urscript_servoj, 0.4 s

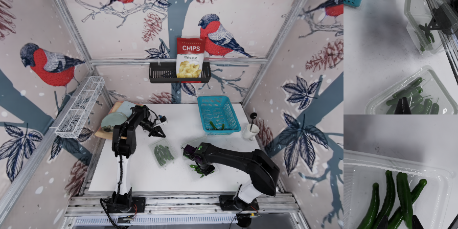R joints 53 94 60 -67 15 114, 171 -146 59, 7 -29 -95, -87 -49 9, 23. L joints -9 132 111 -90 57 86, 357 105 124, -33 -79 -52, -91 11 41, 0. Camera -107 60 898, 64 -1 -77, -2 -100 0
servoj([0.9221, 1.6492, 1.0448, -1.1611, 0.2539, 1.9905]) # right
rq_move(194) # right
servoj([-0.1529, 2.2963, 1.9289, -1.5622, 0.9936, 1.5076]) # left
rq_move(255) # left

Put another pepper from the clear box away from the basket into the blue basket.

servoj([0.8925, 1.6234, 0.9688, -1.0250, 0.2620, 1.9714]) # right
rq_move(195) # right
